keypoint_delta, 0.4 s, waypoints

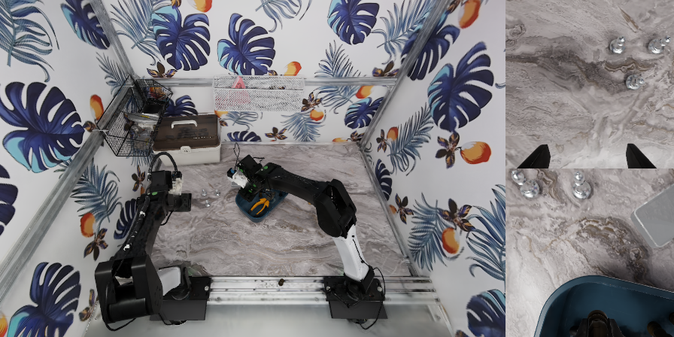R -40 779 491, -36 90 23, 53 -1 85, 14. L -288 740 426, 1 87 49, 100 -1 0, 60. Camera 875, 0 78 63, 100 1 0

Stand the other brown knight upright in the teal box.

R499515499507499513492499489 L500498501504499500495499500
